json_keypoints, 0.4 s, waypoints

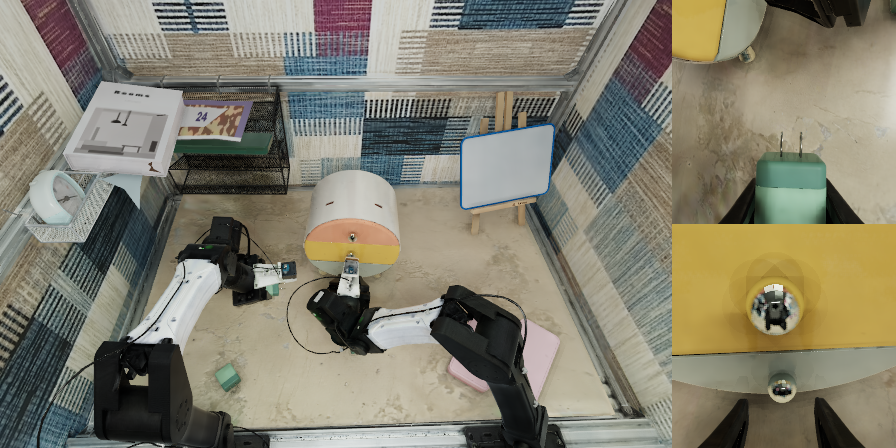R 365 23 69, 93 -12 -35, -14 -99 -3, 49. L 316 221 125, 27 -37 -89, -96 -11 -25, 41. Camera -117 74 885, 63 -2 -77, -3 -100 0
{"right": {"points": [253.4, 37.1, 111.3, 369.6, 57.2, 70.2, 360.0, -11.5, 67.9]}, "left": {"points": [283.7, 265.0, 231.8, 287.2, 217.8, 117.5, 345.6, 224.4, 132.7]}}

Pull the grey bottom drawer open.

{"right": {"points": [247.5, 38.5, 100.6, 361.4, 59.4, 53.8, 353.4, -9.5, 55.1]}, "left": {"points": [287.2, 264.9, 237.6, 298.0, 213.4, 126.9, 346.0, 217.9, 140.9]}}
